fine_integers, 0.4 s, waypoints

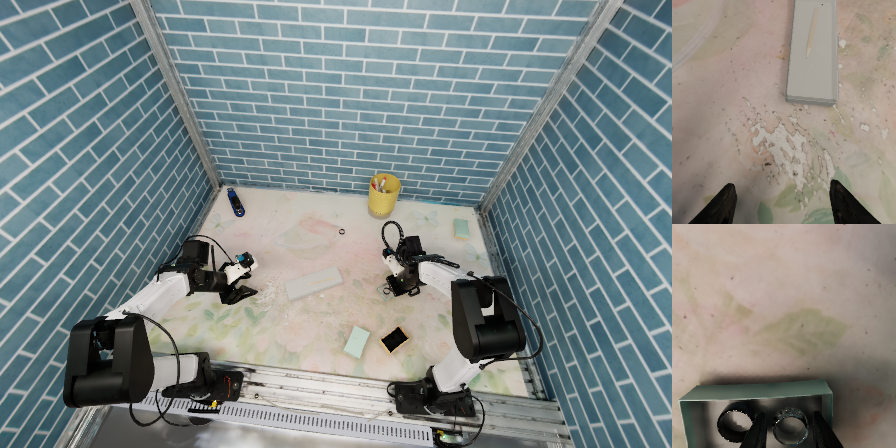R 317 -230 17, 24 14 -96, 49 -87 0, 29. L 260 227 89, 34 -61 -71, -86 -51 2, 60. Camera -122 -42 861, 64 2 -77, 5 -100 2
31706,-23041,1674,-29414,-7655,-4180,2936,26002,22740,8871,22614,-12718,9064,6008

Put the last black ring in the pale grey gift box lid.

32649,-22504,7700,-29441,-7563,-4456,2887,26004,22735,8878,22608,-12717,9068,5968
